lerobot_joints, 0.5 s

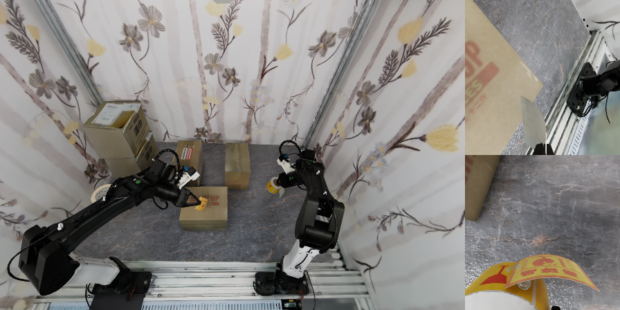R joints -16 101 80 -51 -25 -31, 394 -341 130, 37 34 -87, 36 -91 -20, 19. L joints -30 80 66 -39 47 -13, 229 27 223, -3 -82 -57, -56 -46 69, 0. Camera -111 -86 883, 67 -2 -75, 0 -100 3
{"right_j1.pos": -16.4, "right_j2.pos": 101.0, "right_j3.pos": 79.7, "right_j4.pos": -51.5, "right_j5.pos": -25.1, "right_j6.pos": -31.1, "right_grip.pos": 20, "left_j1.pos": -30.3, "left_j2.pos": 80.3, "left_j3.pos": 66.0, "left_j4.pos": -39.0, "left_j5.pos": 46.6, "left_j6.pos": -13.4, "left_grip.pos": 0}

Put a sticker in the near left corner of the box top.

{"right_j1.pos": -17.9, "right_j2.pos": 111.8, "right_j3.pos": 93.1, "right_j4.pos": -48.6, "right_j5.pos": -14.4, "right_j6.pos": -18.6, "right_grip.pos": 0, "left_j1.pos": -26.9, "left_j2.pos": 78.2, "left_j3.pos": 64.0, "left_j4.pos": -42.8, "left_j5.pos": 45.9, "left_j6.pos": -24.9, "left_grip.pos": 0}
